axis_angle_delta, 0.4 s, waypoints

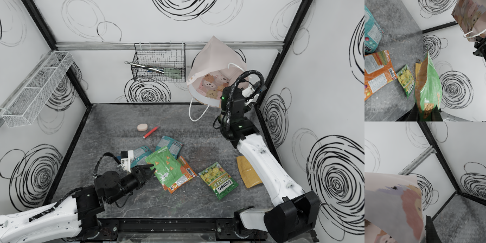R 408 -296 413, 87 -48 -10, -45 -70 -55, 3. L 178 47 225, 63 -75 -20, -9 -32 94, 10. Camera -128 -61 879, 64 0 -77, -1 -100 0

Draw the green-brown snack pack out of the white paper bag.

right position: -1.5 -0.6 -2.4; rotation: 0.59 0.76 -0.27 15.0; gripper: 0.1
left position: 0.6 4.0 -4.3; rotation: 0.01 0.25 -0.97 16.6; gripper: 1.0
